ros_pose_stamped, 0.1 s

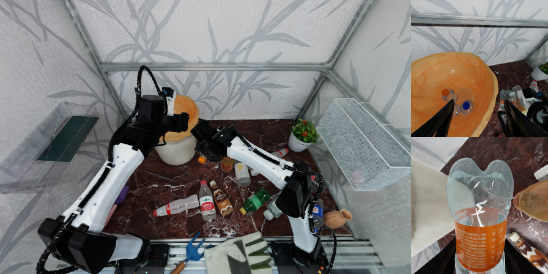R 378 51 179, 48 17 -86, -40 -83 -39, 59. L 423 166 356, 85 -28 -46, -26 -96 10, 79. Camera -49 59 795, 64 0 -77, -1 -100 0
right_pose: {position: {x: 0.3777, y: 0.0515, z: 0.1792}, orientation: {x: -0.931, y: 0.251, z: -0.220, w: 0.148}}
right_gripper: {position: 0.0594}
left_pose: {position: {x: 0.4231, y: 0.1656, z: 0.3555}, orientation: {x: 0.849, y: -0.087, z: 0.509, w: 0.112}}
left_gripper: {position: 0.0792}

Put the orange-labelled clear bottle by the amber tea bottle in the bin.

right_pose: {position: {x: 0.3740, y: 0.0513, z: 0.2370}, orientation: {x: -0.894, y: 0.291, z: -0.253, w: 0.226}}
right_gripper: {position: 0.0184}
left_pose: {position: {x: 0.4147, y: 0.1450, z: 0.4036}, orientation: {x: 0.761, y: -0.057, z: 0.620, w: 0.181}}
left_gripper: {position: 0.0797}
